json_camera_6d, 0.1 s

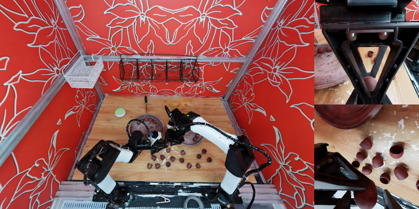R 66 234 761, -47 71 53, 88 29 38, 42. L 49 241 767, 99 2 16, 11 64 -76, 29. Camera 861, 1 -66 -75
{"right": {"position": [0.066, 0.234, 0.761], "rotation": [-0.116, -0.639, 0.760, 0.877, 0.294, 0.381], "gripper": 0.042}, "left": {"position": [0.049, 0.241, 0.767], "rotation": [0.122, -0.765, -0.633, 0.111, 0.644, -0.757], "gripper": 0.029}}

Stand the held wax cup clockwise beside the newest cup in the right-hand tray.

{"right": {"position": [0.064, 0.232, 0.762], "rotation": [-0.116, -0.640, 0.759, 0.878, 0.291, 0.379], "gripper": 0.042}, "left": {"position": [0.049, 0.241, 0.767], "rotation": [0.122, -0.765, -0.632, 0.111, 0.643, -0.758], "gripper": 0.023}}
